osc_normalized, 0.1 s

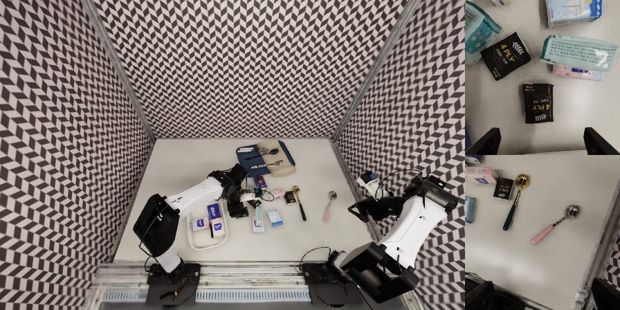R 183 -395 233, 44 20 -88, 38 -92 -2, 89. L 241 38 99, 3 -34 -94, -99 -14 2, 75. Camera -113 69 885, 63 0 -77, 0 -100 -1

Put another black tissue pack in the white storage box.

[0.000, 0.000, 0.000, 0.000, 0.000, 0.000, -1.00, -0.001, 0.002, 0.004, -0.008, -0.003, 0.001, -0.66]
